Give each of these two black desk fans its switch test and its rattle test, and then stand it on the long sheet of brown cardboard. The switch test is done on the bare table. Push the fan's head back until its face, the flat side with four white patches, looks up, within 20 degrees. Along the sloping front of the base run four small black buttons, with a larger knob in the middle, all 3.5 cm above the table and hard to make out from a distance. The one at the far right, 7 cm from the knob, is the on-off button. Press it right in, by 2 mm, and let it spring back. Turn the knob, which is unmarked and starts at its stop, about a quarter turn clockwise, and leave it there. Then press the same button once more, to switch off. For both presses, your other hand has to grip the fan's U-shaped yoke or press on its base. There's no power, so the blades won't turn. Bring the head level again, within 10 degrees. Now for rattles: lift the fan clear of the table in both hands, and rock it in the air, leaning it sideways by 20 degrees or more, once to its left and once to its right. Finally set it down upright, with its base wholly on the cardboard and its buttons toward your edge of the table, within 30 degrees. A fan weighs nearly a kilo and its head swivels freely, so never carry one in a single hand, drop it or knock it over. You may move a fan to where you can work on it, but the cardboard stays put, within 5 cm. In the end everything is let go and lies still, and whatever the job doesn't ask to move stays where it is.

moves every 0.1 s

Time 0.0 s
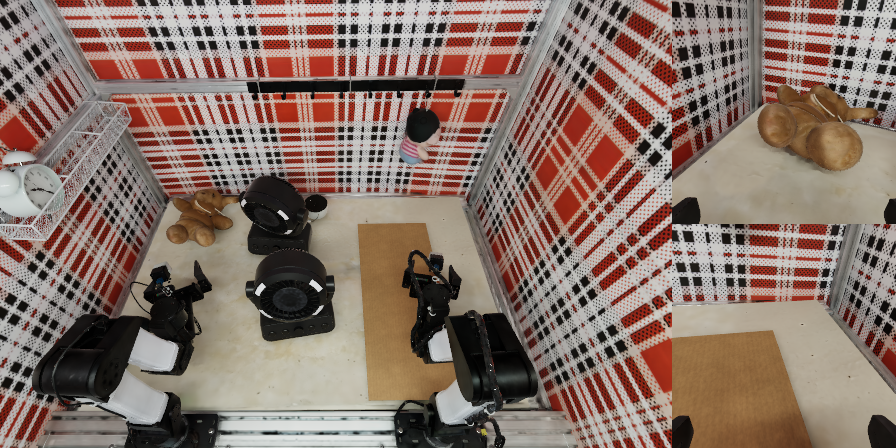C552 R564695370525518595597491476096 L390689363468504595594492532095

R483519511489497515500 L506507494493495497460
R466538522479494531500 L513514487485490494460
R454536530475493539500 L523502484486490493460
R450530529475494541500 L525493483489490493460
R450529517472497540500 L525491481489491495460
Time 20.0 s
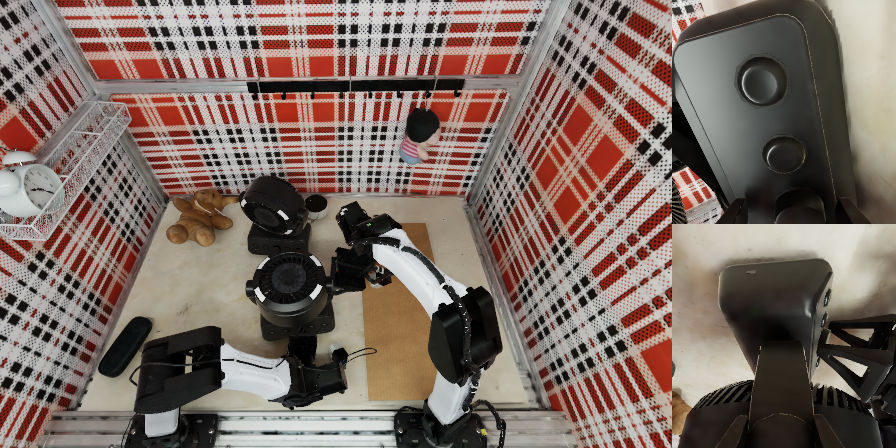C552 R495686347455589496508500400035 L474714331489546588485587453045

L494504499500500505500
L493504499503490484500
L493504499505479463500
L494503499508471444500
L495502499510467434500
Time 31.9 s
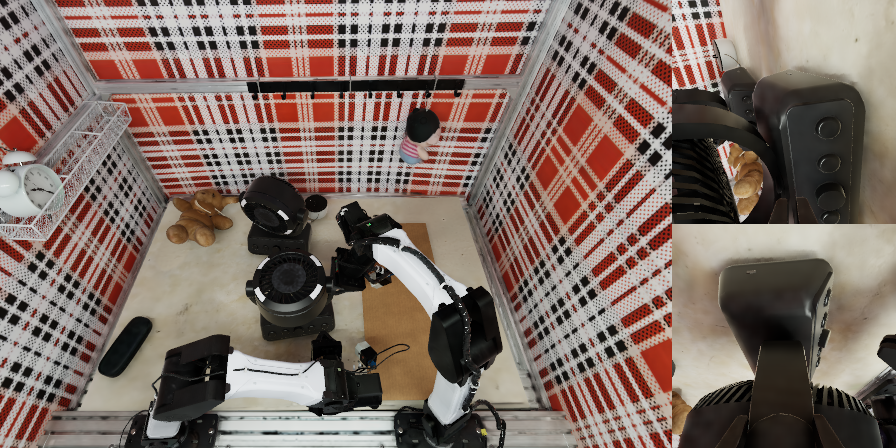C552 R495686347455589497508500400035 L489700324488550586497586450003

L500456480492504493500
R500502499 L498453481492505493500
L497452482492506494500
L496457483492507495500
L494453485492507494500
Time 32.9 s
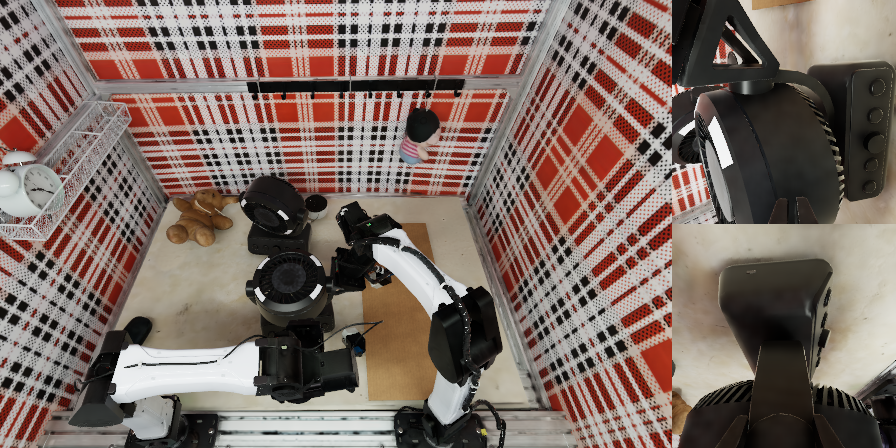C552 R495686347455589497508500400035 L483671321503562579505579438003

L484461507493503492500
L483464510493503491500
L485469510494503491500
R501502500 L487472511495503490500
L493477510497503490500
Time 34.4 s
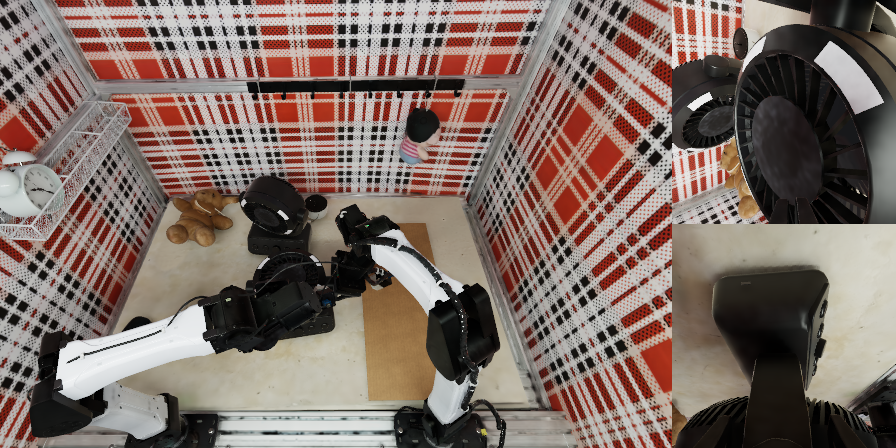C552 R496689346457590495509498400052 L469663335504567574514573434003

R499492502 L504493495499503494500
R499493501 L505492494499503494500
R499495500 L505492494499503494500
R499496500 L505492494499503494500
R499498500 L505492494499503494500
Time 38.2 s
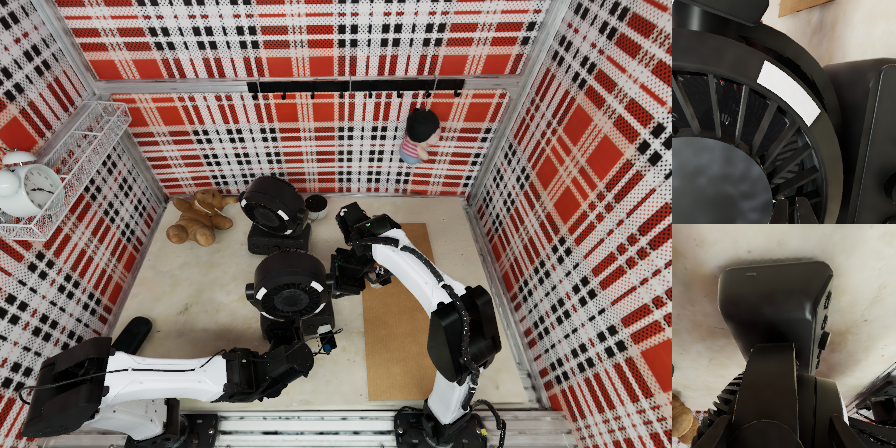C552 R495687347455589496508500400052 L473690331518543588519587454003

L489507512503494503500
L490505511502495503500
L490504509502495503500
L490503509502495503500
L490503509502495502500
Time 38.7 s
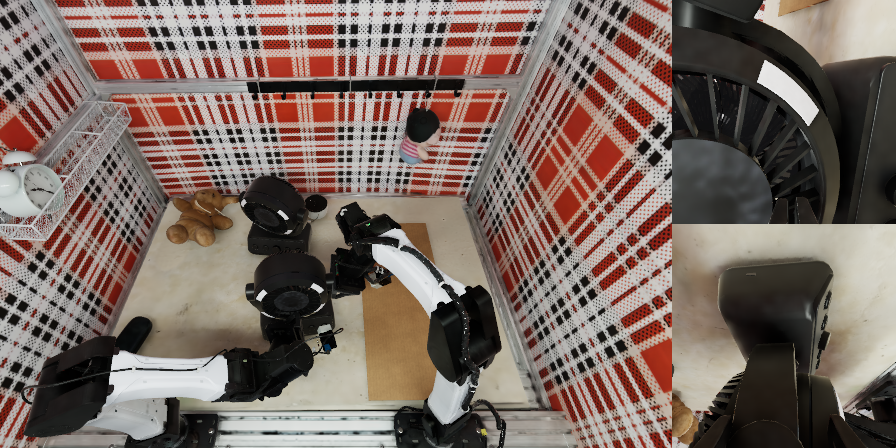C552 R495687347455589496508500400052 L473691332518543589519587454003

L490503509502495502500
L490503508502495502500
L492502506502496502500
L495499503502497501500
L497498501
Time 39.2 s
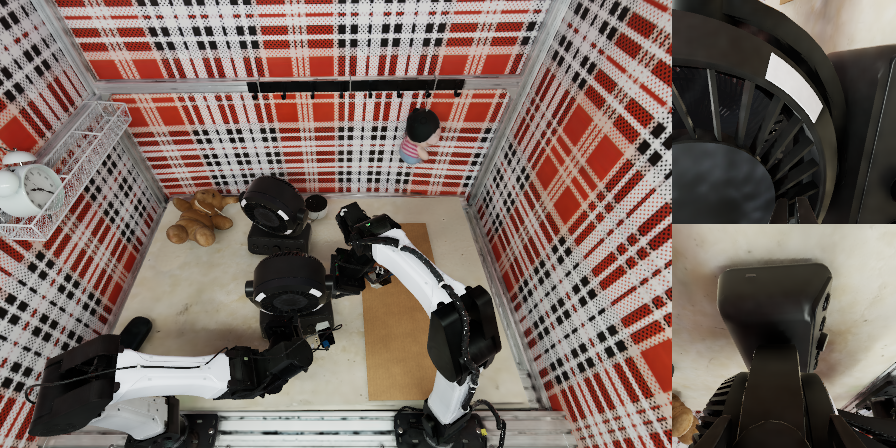C552 R495687347455589496508500400052 L471692334514542589519588456003

L497498501
L498498501
hold
hold
hold
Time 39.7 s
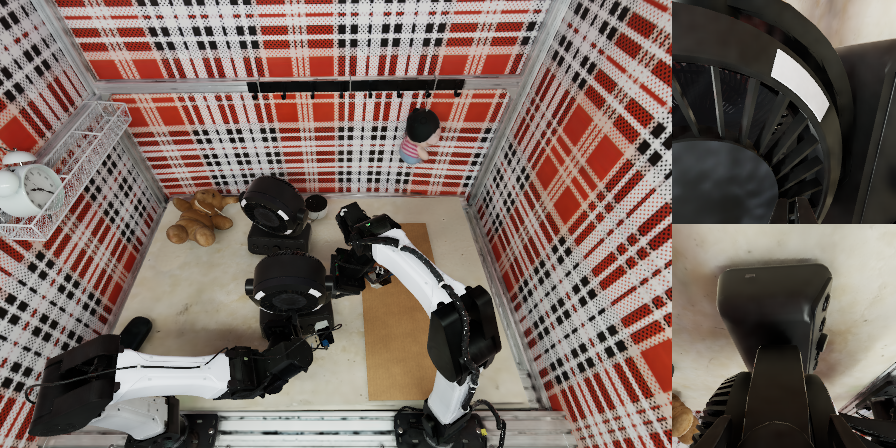C552 R495687347455589496508500400052 L471692334513541590519588457003

hold
L499510483490504504500
L496521467482508508500
L491517460471513507500
L491507457462518502500
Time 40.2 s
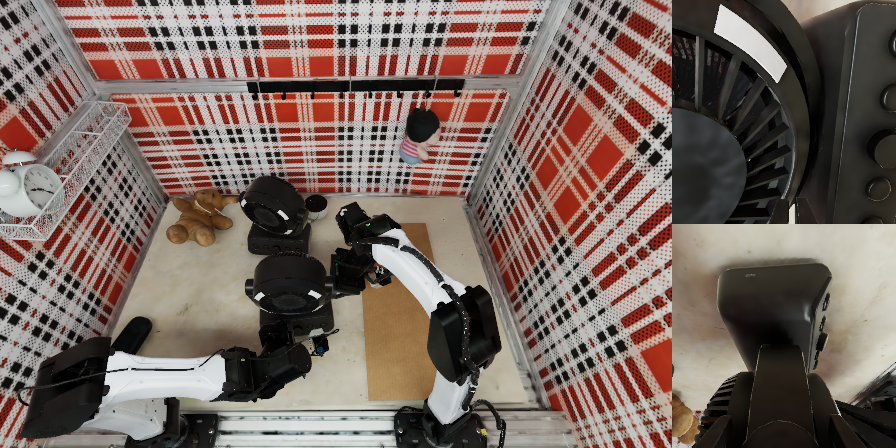C552 R495687347455589496508500400052 L467695330510550586512586450003

L485496461456521496509
L479494463452523494509
L472494464452526494522
L473492461452531492517
L475486463456533487528
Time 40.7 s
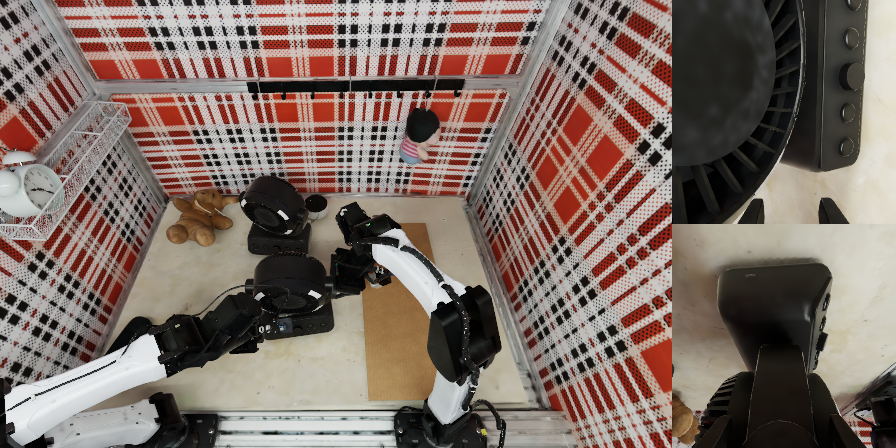C552 R495687347455589496508500400052 L451687329526581552512551415032

L479480465460535481519
L484474474466533473529
L488468483471531465520
L494469495476527459520
L499468505481523454510
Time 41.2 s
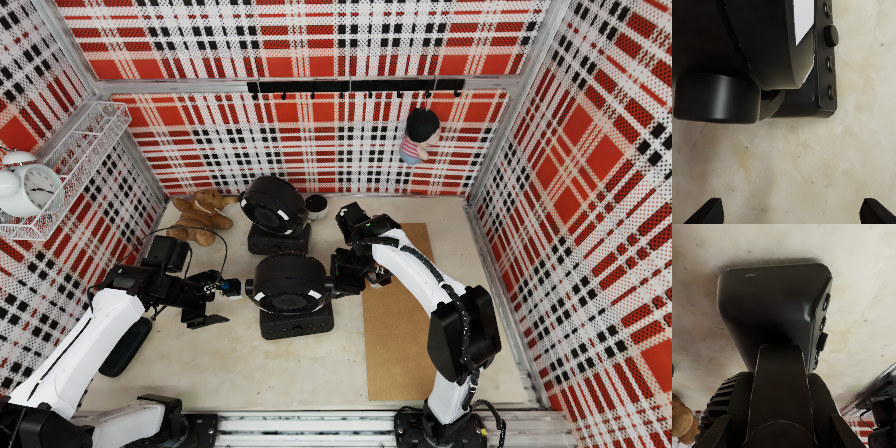C552 R495687347455589496508500400052 L431682336551585517509514401072

L506472512487517453505
L508474520492511453500
L516480515494507460500
L521484510494505466500
L524480501497504474500
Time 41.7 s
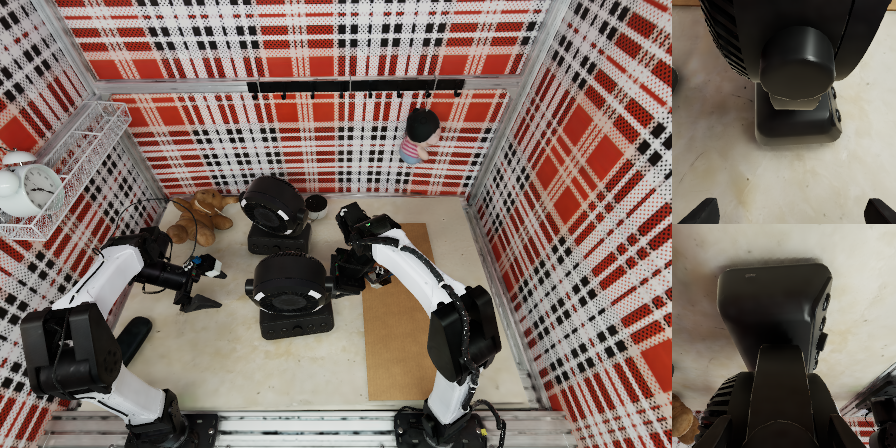C552 R495687347455589496508500400052 L427686346577564501504498400075

L522475498499502479500
L519473497500501482500
L518474496499500484500
L517475496498500485500
L516476495498500486500
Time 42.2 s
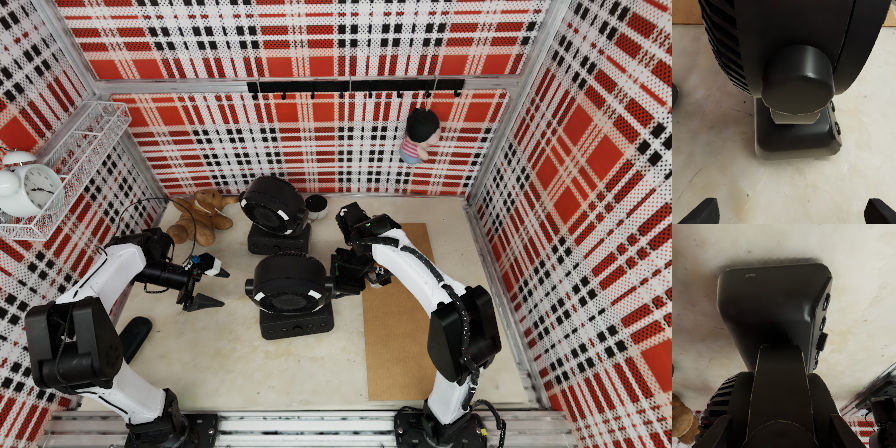C552 R495687347455589496508500400052 L429684346580559501502499400075

L515478496498500487500
L513482497498500489500
L511486498499500491500
L507490499500500493500
L505494500500500495500
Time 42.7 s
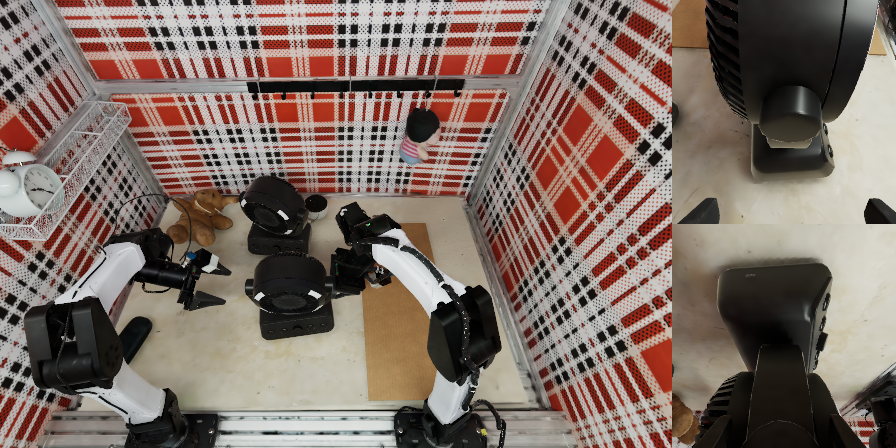C552 R495687347455589496508500400052 L431680345585552500503496400075

L503497500
L502499501
hold
hold
L499502501
L499502501
L499502501
L499501501
L499502501
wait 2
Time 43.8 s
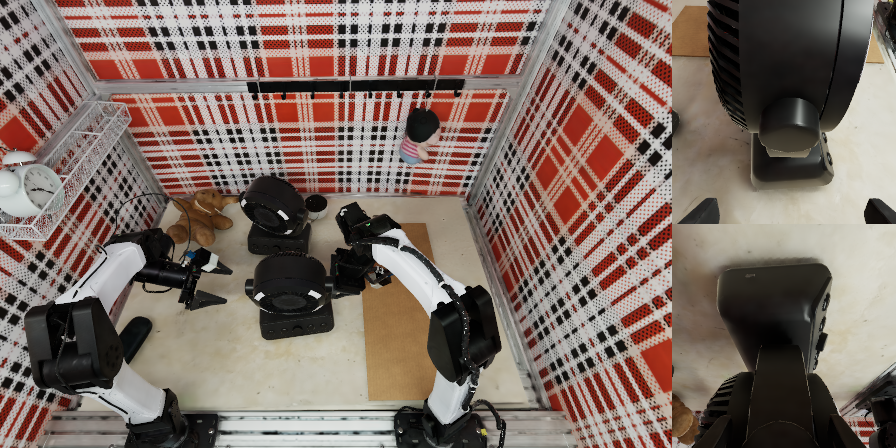C552 R495687347455589496508500400052 L432679345587550500502497400075

hold
hold
L509506505502500502500
L517510508503501503500
L522513509503501503500
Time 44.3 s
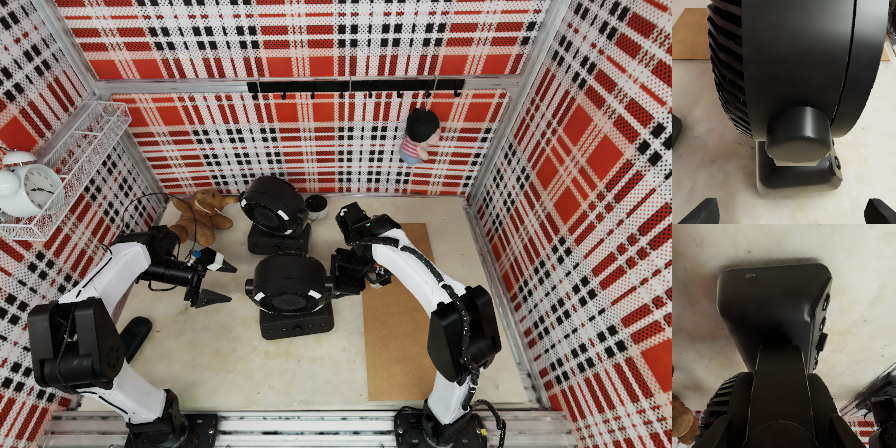C552 R495687347455589496508500400052 L436680347586551500500499400075

L516511506502499503500
L511510503501498502500
L509508500
L510507497
L510505496501500502500
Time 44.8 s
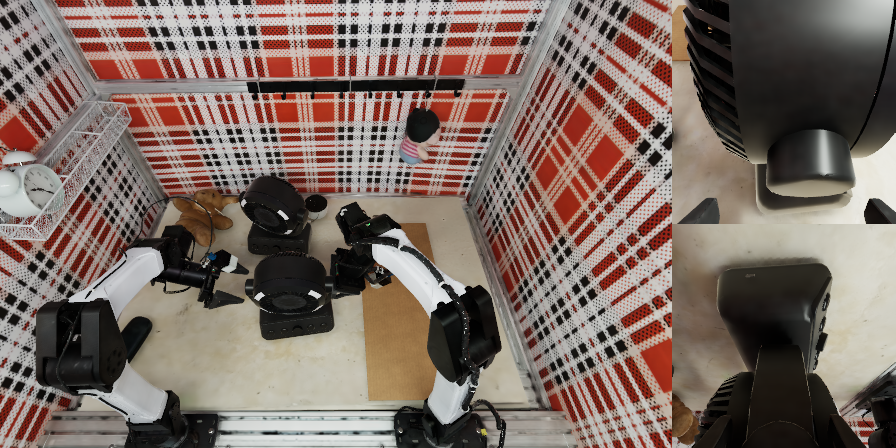C552 R495687347455589496508500400052 L441684348586551499500499400075

L506503497
L505503497
L504504495500500502500
L506505492
L505505493
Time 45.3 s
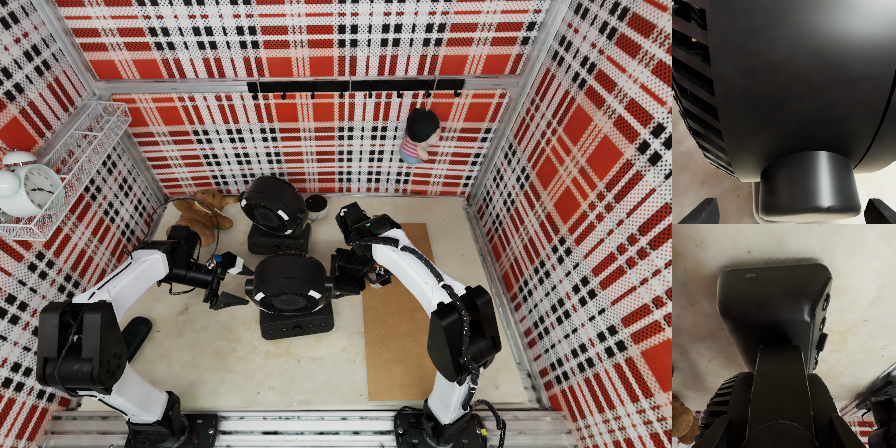C552 R495687347455589496508500400052 L444685347586552498499499400075

L503504493
L501501496
L499500497
L499500496
L499500496
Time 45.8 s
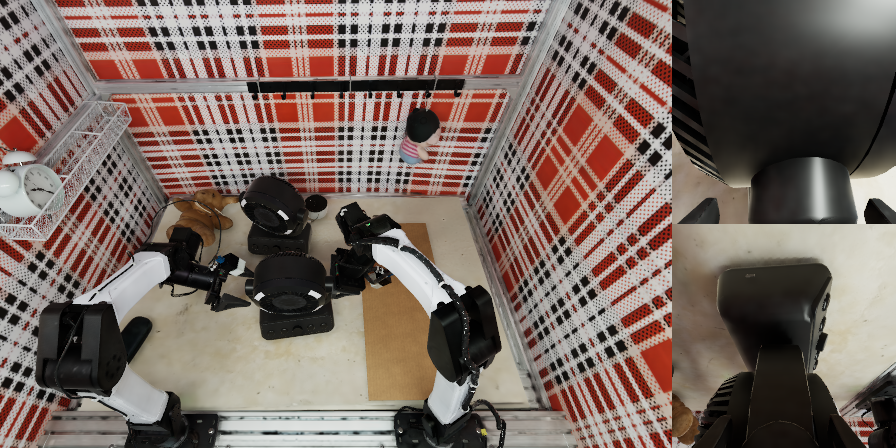C552 R495687347455589496508500400053 L445686347585552498499499400075

L499500496
L499500497
L500501498
hold
R500500500500500500460 L500501499499500500460
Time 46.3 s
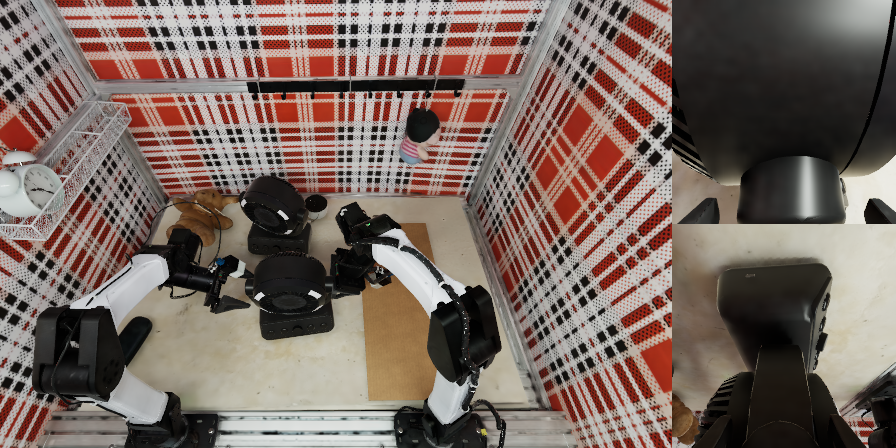C552 R495687347455589496508500400044 L445686346585553499499499400065

R500500500500500500460 L500500500499500500460
R501500500500500500466 L500499500500500499460
R500500500500500500466 L500499500499500499464
R500500500500500500466 L500499500499500499466
L500499500499500499466
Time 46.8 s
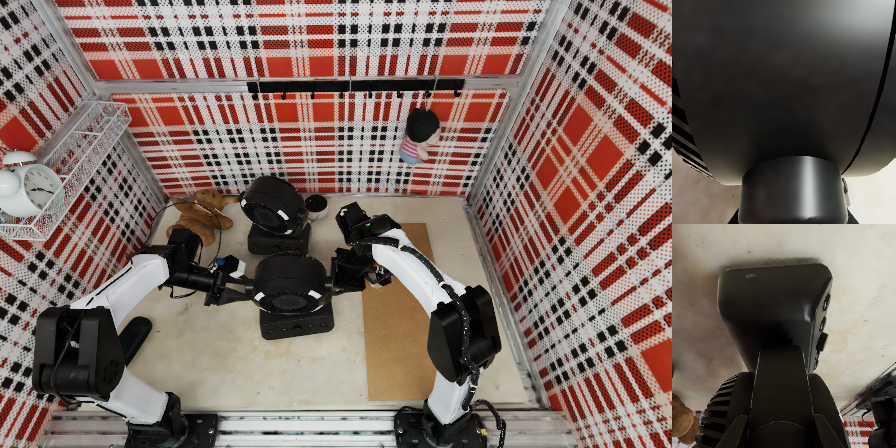C552 R495687347455589496508500400035 L445686346585553499499500400035

L500499500499500499466
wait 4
R501488499501500504490 L504490502498497502490
R502477499502500509490 L506480504496494505490
R509472500503498514490 L515470506497493509490
R517466502504496517490 L523461508499492511490
R514466502506495517490 L519463509501492510490
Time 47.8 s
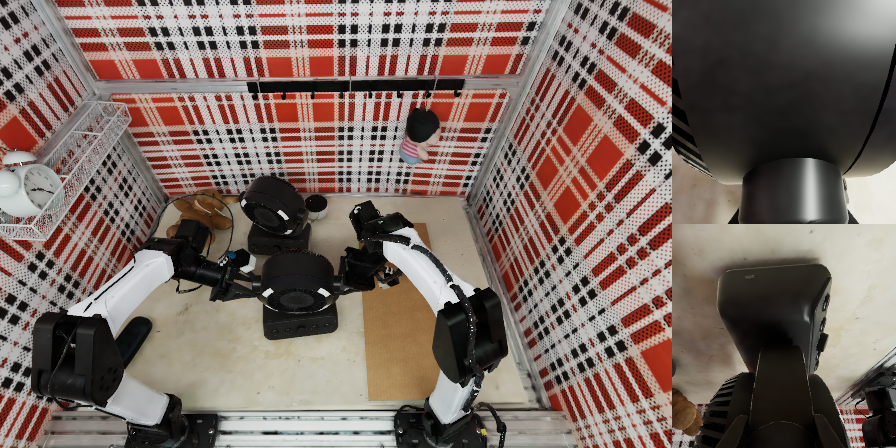C552 R501685347450586494508498400035 L450681346580560498500496400035

R515469504507494518490 L521463510503492511490
R518474504506494519490 L524465508503492512490
R521477504506494519490 L526466508502492513490
R524478505507495519490 L529466509503492513490
R526480506507496519490 L530468509504493513490
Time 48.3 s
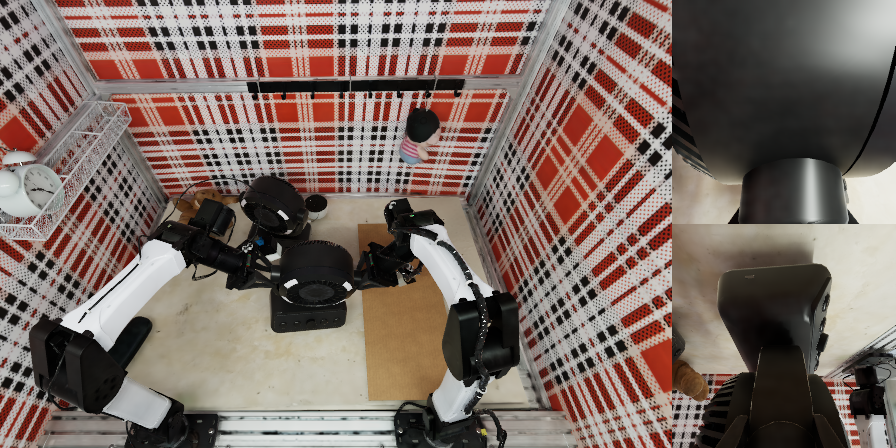C552 R511682348437577493511500401035 L462670346569572500503497400035

R528483507506496518490 L531471510504494512490
R527487509506497517490 L531472510504495511490
R524491511505498516490 L529474509504495510490
R519493513504498515490 L525476508505496508490
R516493512504499513490 L520477507505496506490
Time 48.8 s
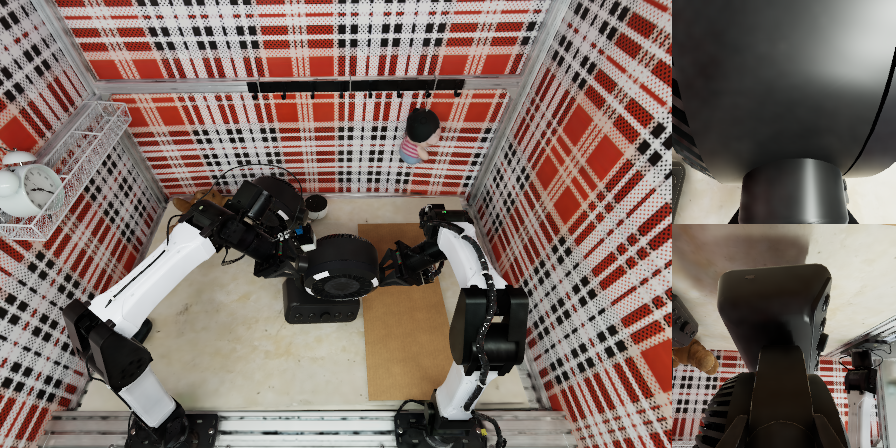C552 R524682351426567494510503401035 L477663348558581501504499400035

R512492512504500510490 L517477506506497503490
R509490512504501508490 L514476507507498501490
R507490513504501507490 L512476507508499499490
R506491513503502506490 L511477506508499498490
R506492512503502506490 L511478506508499497490
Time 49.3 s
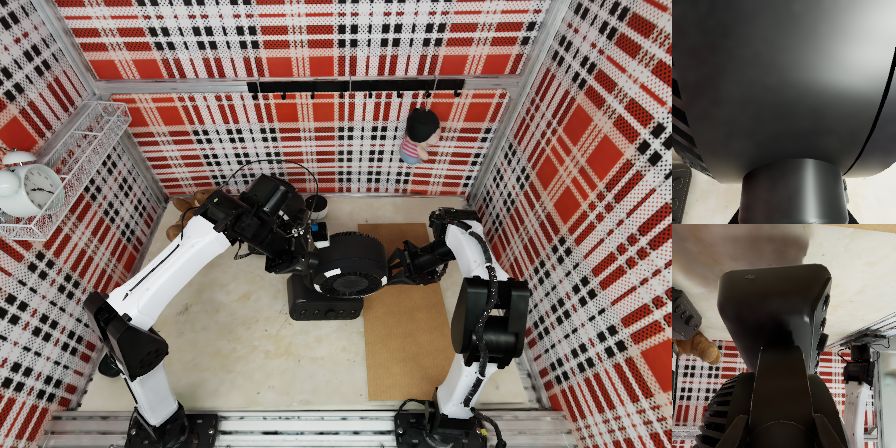C552 R527683352423563494511504401035 L481661349553585503505500400035

R506492511502502505490 L512477505508500496490
R506492512502503505490 L512476506508500496490
R505492512502503505490 L513475506508500495490
R505493512502503505490 L512475505508501495490
R503492511501503504490 L510475504508500494490
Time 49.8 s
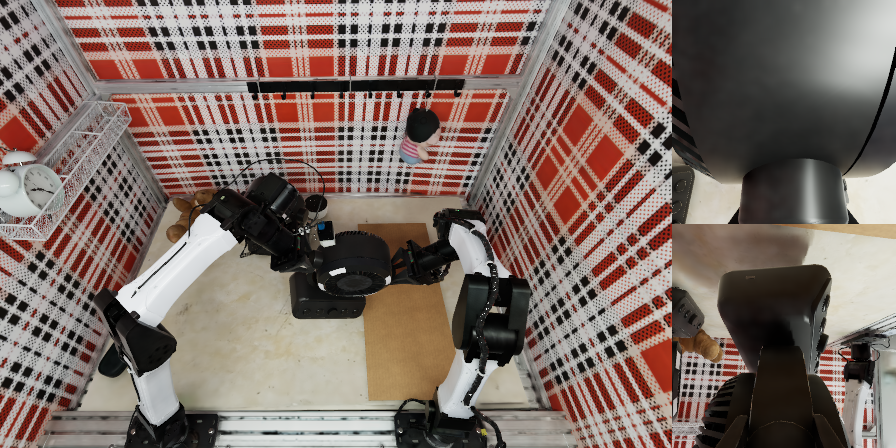C552 R529684353422562495511505401035 L484661350552586503504501400035

R502492510501503504490 L508475504508500494490
R501491510501503504490 L507475503508500494490
R501491510501503504490 L507475503508501493490
R501491510501503504490 L507475504508501493490
R501491510501503504490 L507476504508501493490
R501492508501503504490 L507477503508501493490
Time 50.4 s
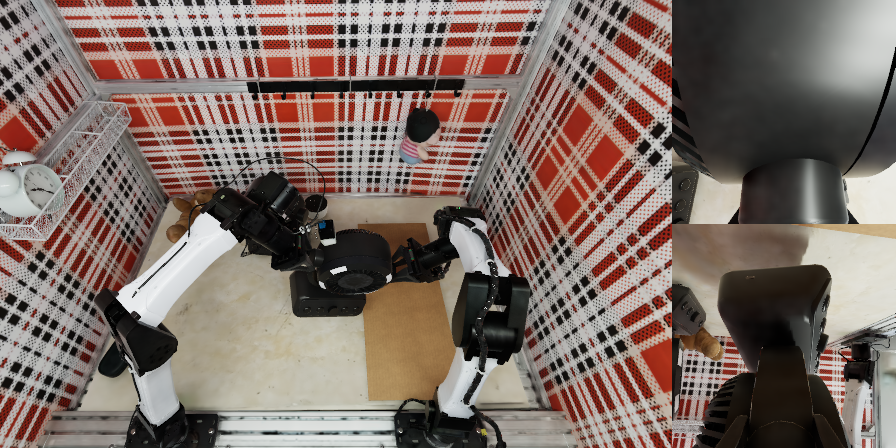C552 R529682354422562495511507401035 L484660350552586505505503400035

R500495506500503504490 L507480502506501494490
R500497504499503504490 L506481501505501494490
R499497503499503503490 L505482500505501494490
R499499502498502501490 L505484500504501494490
L504486499503501495490
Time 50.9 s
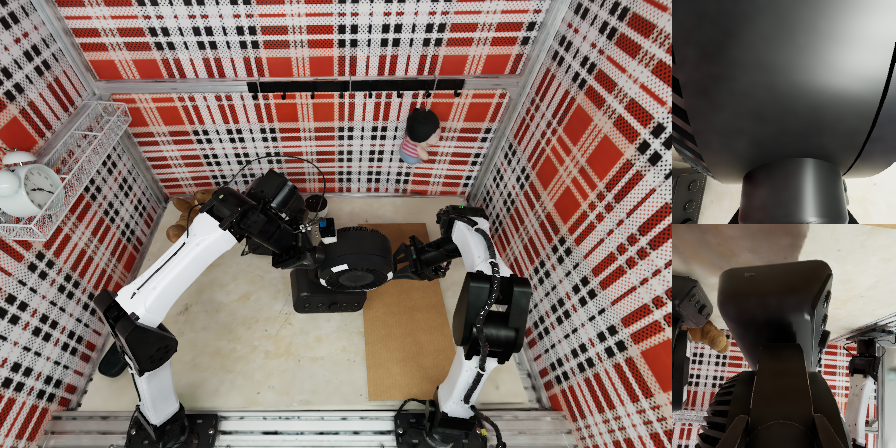C552 R530681355420560498509509401035 L484658351552585507505505400035

L504487499503501495490
L504488499502501495490
R499502499 L504489499502501496490
R500503499 L504491499502501496490
R501504499 L504493499501502497490
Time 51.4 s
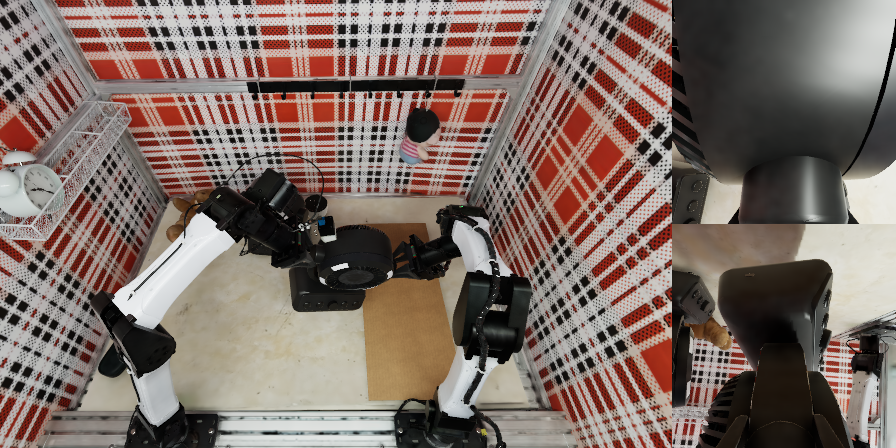C552 R529680356419558498508509401035 L484657351553584509506506400035

R501504498 L504494499501502497490
R501504498 L503495499501502497490
R501504498 L503496499
R501504498 L503496499
R501504498 L503496499
R501504498 L503497499
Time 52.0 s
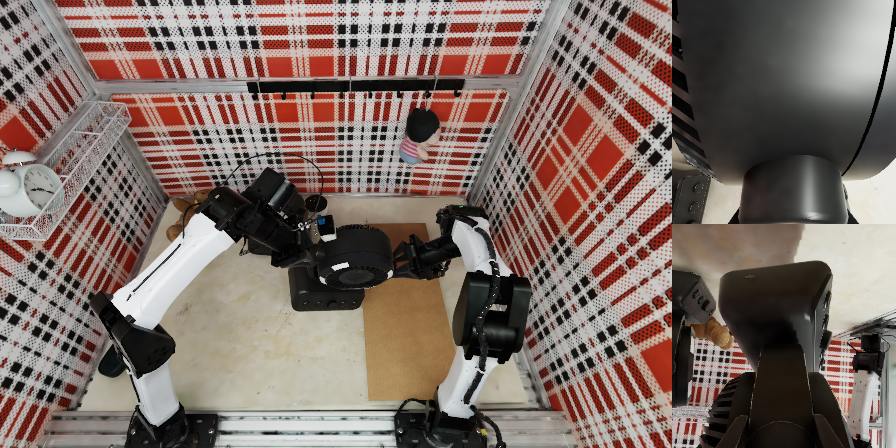C552 R529680356419558499508508401035 L485656351554584509506506400035

R501504498 L503497499
R501504498 L503497499
R507503499499503493490 L511494507505505494490
R513503501499505488490 L520492514509509489490
R518498500501509480490 L518500515510512482490
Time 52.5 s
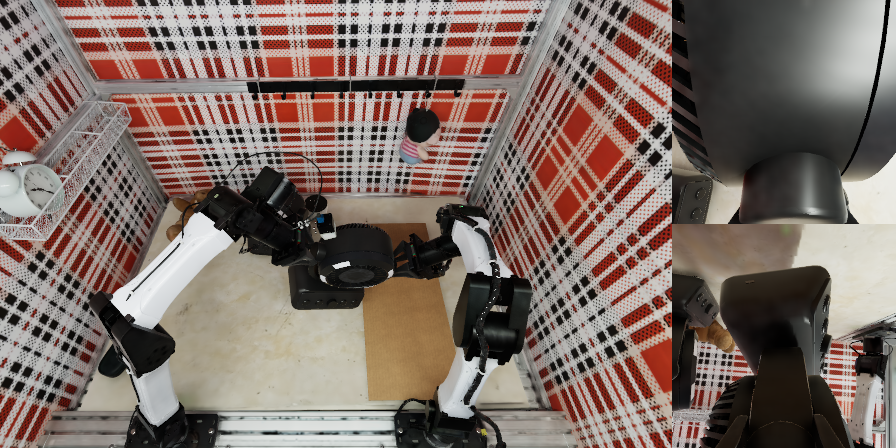C552 R529680357420560500507508401035 L485655352556582509505507400035

R523494497501511474490 L515510515511514477490
R524490494501512470490 L512517515511515473490
R523486494502513470490 L511517515512515472490
R522484495503514469490 L512517518513516471490
R523482496504515469490 L514517521513516471490
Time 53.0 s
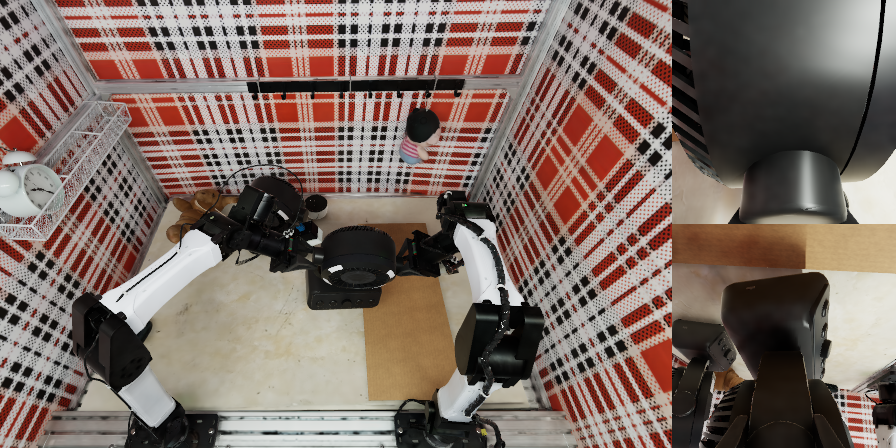C552 R536676355445583510497510401035 L486665355580560502495510401035

R522479496504516468490 L515515523514516470490
R521477495504517468490 L516515524513516470490
R519477494504517469490 L517517526512516470490
R518478492503518470490 L519522527510516470490
R513479493502516473490 L519526526508515473490
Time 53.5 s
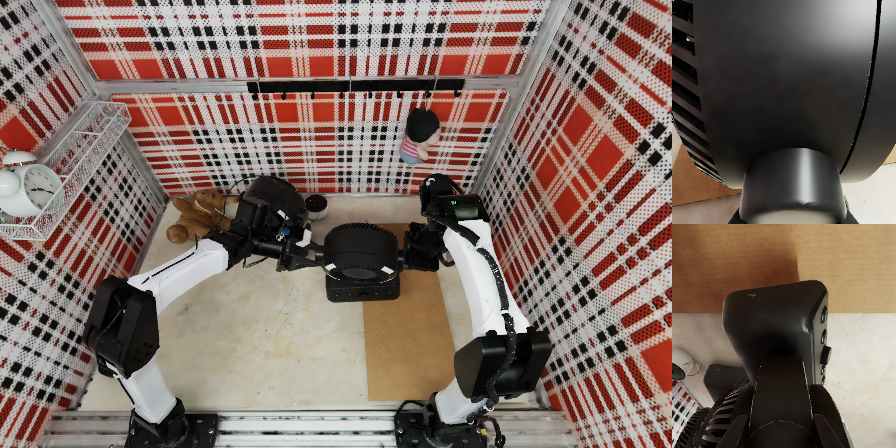C552 R540667354480596522487519403035 L489670361595531492485519403035

R507478493503513476490 L518527524506513477490
R501481496503509483490 L514529522504509483490
R495485500504504488490 L511535520502505489490
R494491502503501493490 L507533516501502494490
R494494503503498497490 L505530513
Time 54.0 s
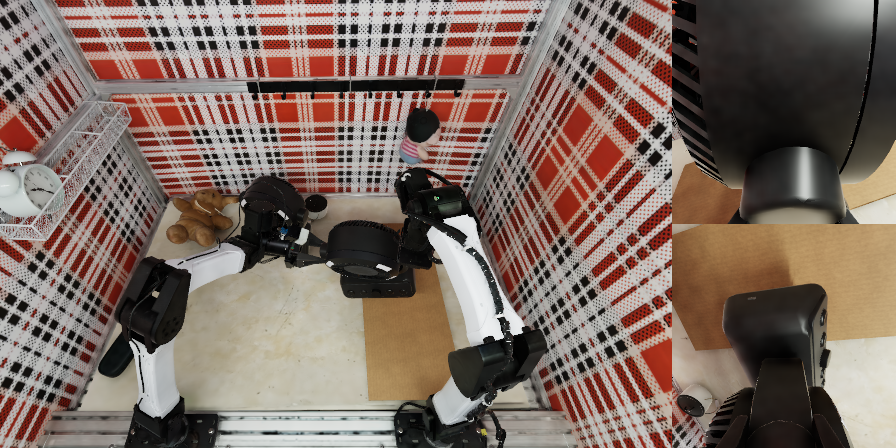C552 R541661352502597524479524405035 L493674365597512480478524406035

R494495503503497500490 L504527511
R494495503503496501490 L504527510501497501490
R494495504503496501490 L504528510501496501490
R493495505503496501490 L504529511501496502490
R493496505503496501490 L504528511501496502490
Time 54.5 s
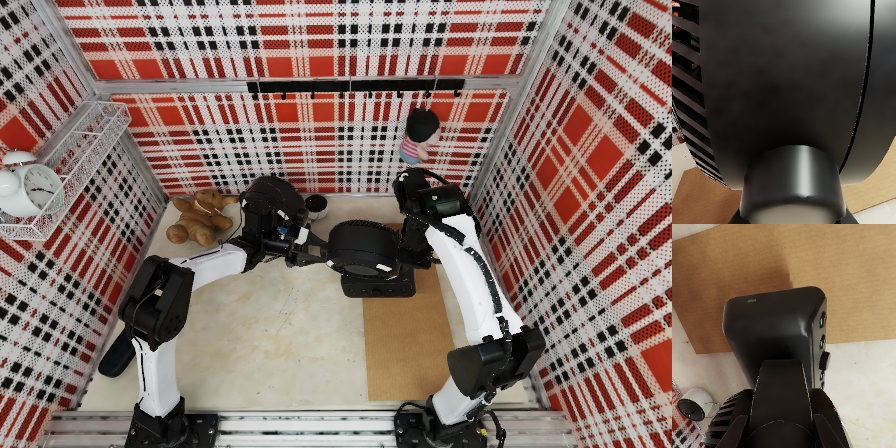C552 R541661352505597523479524405035 L494674366597510479477525406035

R494496504503496501490 L503527509501496503490
R494494503503495502490 L503524508501495503490
R495493502504495503490 L502521506501496503490
R495493502504495503490 L502520506501496503490
R495493501503495503490 L502519505500496503490
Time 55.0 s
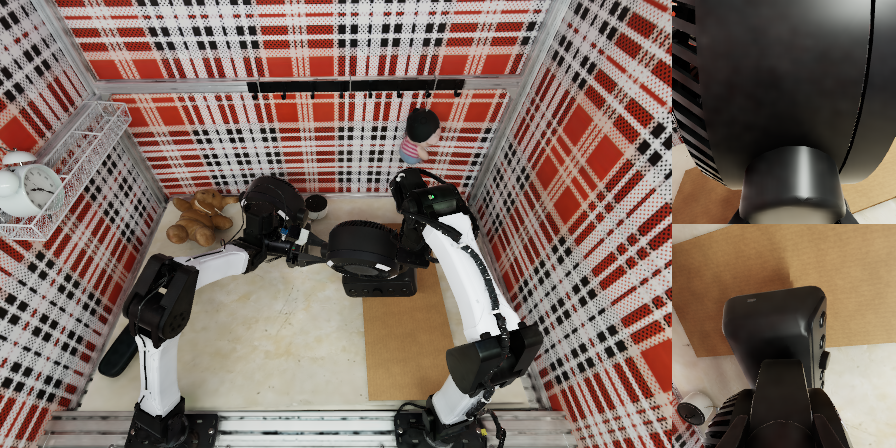C552 R541662353507597524479524405035 L494676367597509479477526406035

R495493500503495503490 L501518504500496503490
R495494499502496503490 L501516503499496503490
R495494498502496503490 L501515502498497503490
R496495496501497503490 L500511502497498503490
R497495496501498503490 L499507502496498502490
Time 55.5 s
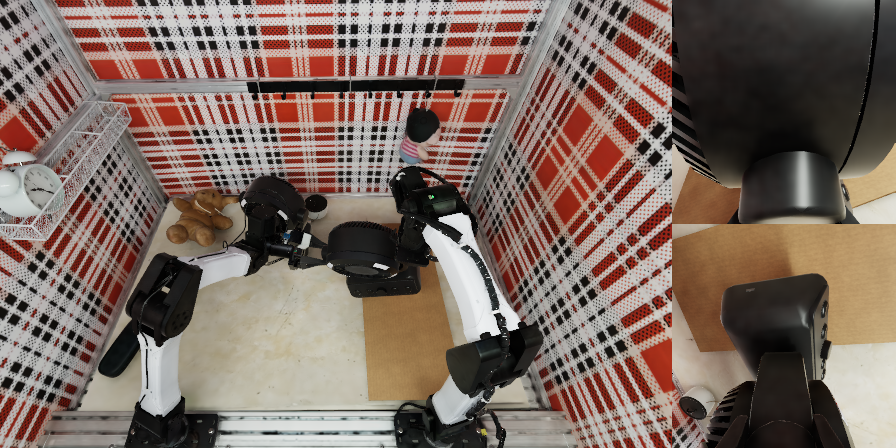C552 R540661354505597526481526405035 L495679368598511481479529407035

R497495496500498503490 L498504501496498502490
R498496495 L499502500495499502490
R500497496 L499501501496499502490
R501498497 L499499501496499501490
R503499498 L499498501496499501490
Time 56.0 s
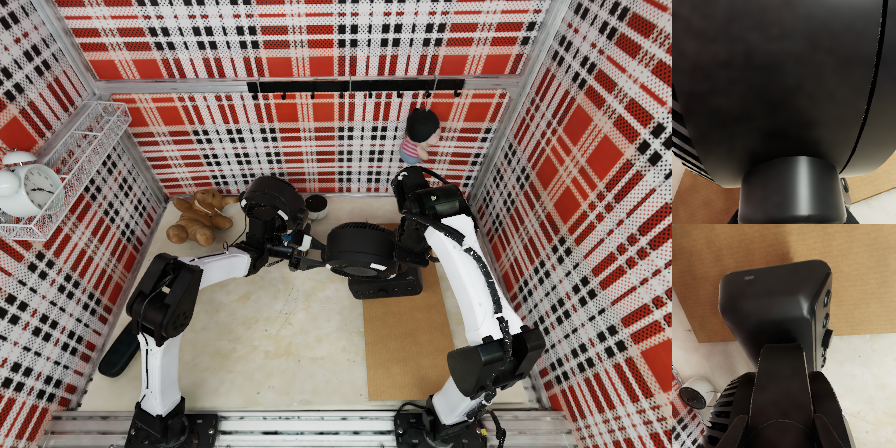C552 R539660353501597526481526405035 L495680367598512481479529407035

R503499498 L499498502496499501490
R503499499 L499498502496499501490
R503499499 L499498502496499501490
R503500499 L498498502497499501490
R503501500 L498498502497499501490
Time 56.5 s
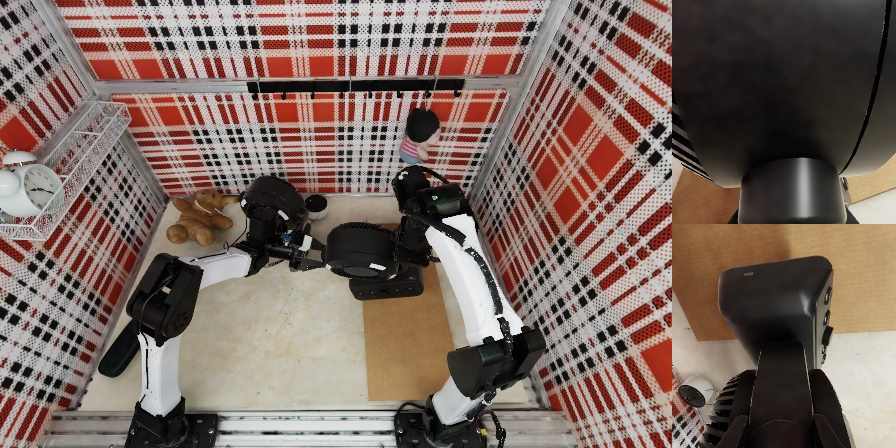C552 R538660353500597526481525405035 L495681367597512481478528406035

R503501500 L498497503497499500490
R504501500 L498497503
R504501501500501497490 L498497503
R504501501500501497490 L499497502
R504505506502492505490 L502506502494495509490
R503508511503483512490 L505515503491490518490
R518519513502480519490 L512512501490487526490
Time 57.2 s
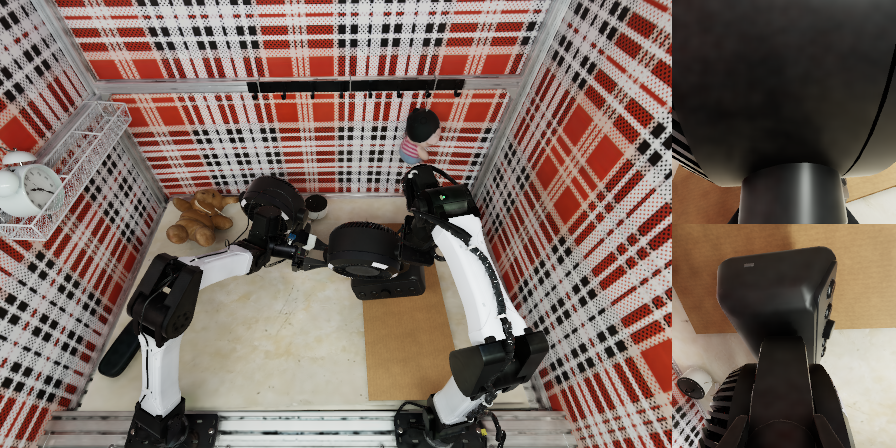C552 R541661354492596526484524404035 L497682368597518484480524405035

R531527512501480522490 L516508497490487531490
R542534512499484523490 L524500497491489531490
R546539513497488523490 L529496498491490530490
R543541515494490520490 L531497501491492525490
R539547517489492517490 L530503504489493519490
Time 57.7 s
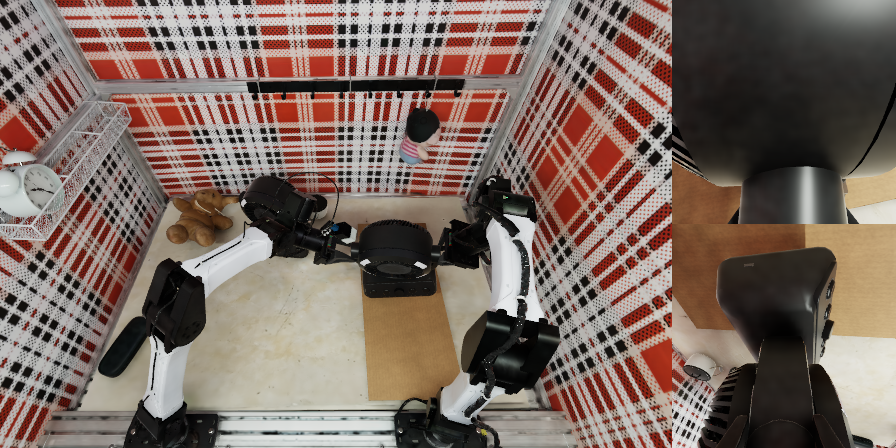C552 R560669358467591525485521403035 L511677368589545493482520404035

R532542517489495512490 L527505504489495512490
R528533514490497509490 L526499503492498506490
R517520506493499506490 L516494500494500502490
R508514501494500504490 L507492497495500499490
R501513496494500504490 L501492492495501499490
